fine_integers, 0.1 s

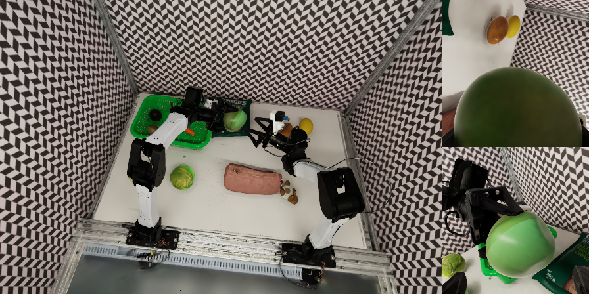R 426 -47 228, 48 88 6, 84 -44 -32, 90. L 458 47 213, 19 -91 -36, 29 -30 91, 91. Camera -129 42 978, 51 3 -86, 10 -99 2
42563,-4739,22806,-15624,-6128,-13710,8986,45831,4749,21321,18925,4146,-102,9115

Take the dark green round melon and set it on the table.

42005,-4318,23294,-15150,-6260,-13762,9046,45170,4058,24039,18212,3762,219,5021
